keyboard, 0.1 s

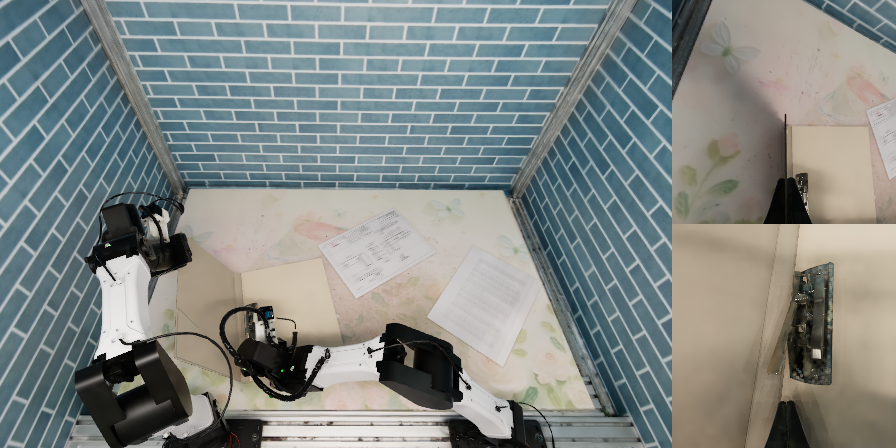R -195 876 324, -54 64 55, 84 44 33, 0. L -337 692 472, 15 78 61, 91 -35 21, 3. Camera 896, 1 78 63, 100 -1 0

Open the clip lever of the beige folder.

R> a1 r1 w2 L> x3
